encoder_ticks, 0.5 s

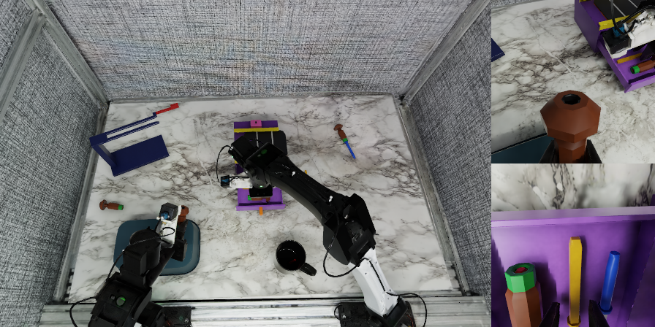R joints 42 135 120 -69 6 -50, 371 0 52, 13 -3 -99, 99 0 13, 22. L joints -21 32 27 -29 -1 -1, 233 218 156, 77 -28 -57, -34 -94 0, 21. Camera 32 49 914, 44 -1 -90, -2 -100 0
2523,3589,3413,1258,2120,1485,22,1810,2416,2357,1721,2040,2036,21

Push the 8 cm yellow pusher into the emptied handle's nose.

2520,3592,3401,1280,2127,1488,22,1810,2416,2357,1721,2040,2036,0
